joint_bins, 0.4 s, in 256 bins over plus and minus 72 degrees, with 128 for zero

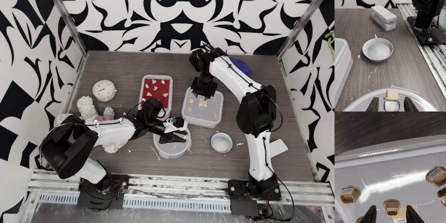R joints 29 129 119 -81 1 49, 383 -96 98, -1 -1 -100, -34 -94 1, 32. L joints -38 89 37 9 50 35, 181 -16 104, -14 -89 -43, -99 14 4, 29. Camera -99 29 843, 47 3 -88, 5 -100 -1

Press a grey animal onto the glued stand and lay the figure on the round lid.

128 128 127 129 128 128 92 132 116 131 107 115 142 99
